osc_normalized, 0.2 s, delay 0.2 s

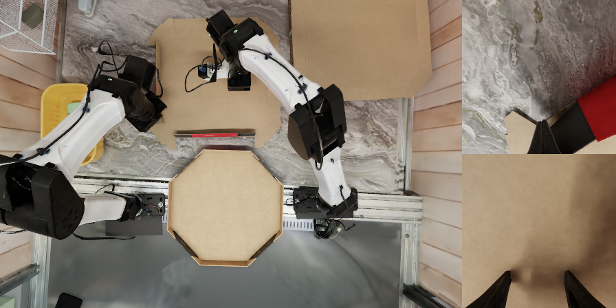R 390 -40 15, 0 -1 -100, 100 1 0, 59. L 272 222 25, -4 1 -100, 70 -71 -3, 0. Camera 139 -13 739, 2 0 -100, -3 -100 0

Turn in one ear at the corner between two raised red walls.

[-0.002, 0.004, 0.001, 0.000, 0.000, 0.000, -0.30, -0.010, -0.019, 0.011, 0.000, 0.000, 0.000, 1.00]
